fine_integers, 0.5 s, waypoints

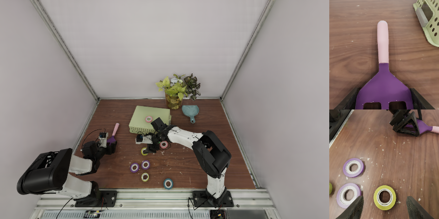R 254 70 79, -15 72 -67, 98 20 0, 62. L 318 326 14, 84 -9 -53, -11 -99 1, 73. Camera -53 -65 796, 65 1 -76, 0 -100 -1
25358,7050,7869,-15254,-18679,-6745,6239,31828,32572,1383,26952,-1404,14927,7294

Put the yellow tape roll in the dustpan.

25303,7442,6784,-15277,-18719,-6571,6308,31686,32816,1367,27100,-1123,15072,3194
